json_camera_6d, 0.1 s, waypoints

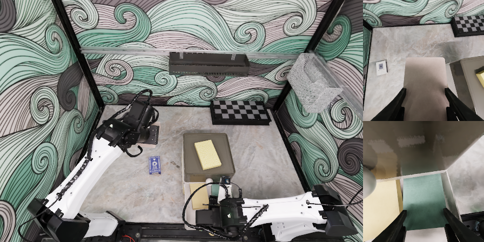R 157 313 742, 8 3 100, 99 8 -9, 58. L -128 49 733, 10 5 99, 99 8 -11, 58. Camera 877, 2 -66 -75
{"right": {"position": [0.157, 0.313, 0.742], "rotation": [0.080, -0.997, 0.020, 0.993, 0.078, -0.086], "gripper": 0.058}, "left": {"position": [-0.128, 0.049, 0.733], "rotation": [0.090, -0.995, 0.044, 0.991, 0.085, -0.106], "gripper": 0.058}}

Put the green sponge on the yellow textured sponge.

{"right": {"position": [0.163, 0.333, 0.686], "rotation": [0.097, -0.990, 0.105, 0.991, 0.087, -0.102], "gripper": 0.053}, "left": {"position": [-0.128, 0.049, 0.733], "rotation": [0.094, -0.995, 0.043, 0.991, 0.089, -0.105], "gripper": 0.053}}
